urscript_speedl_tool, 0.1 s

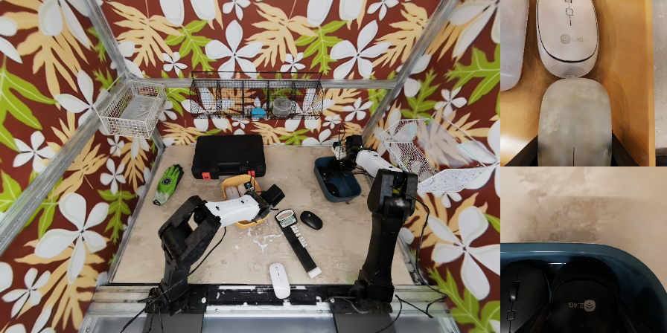R 440 757 598, 1 90 43, 99 -7 13, 60. L 28 756 371, -5 88 47, 92 -14 36, 56. Camera 795, 0 78 63, 100 0 0

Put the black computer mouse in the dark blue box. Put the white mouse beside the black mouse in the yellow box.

speedl(in_tool([0.008, 0.004, -0.004, 0.00, 0.00, 0.00]), a=5) # right
rq_move(110) # right
speedl(in_tool([-0.002, -0.001, 0.005, 0.00, 0.00, 0.00]), a=5) # left
rq_move(120) # left
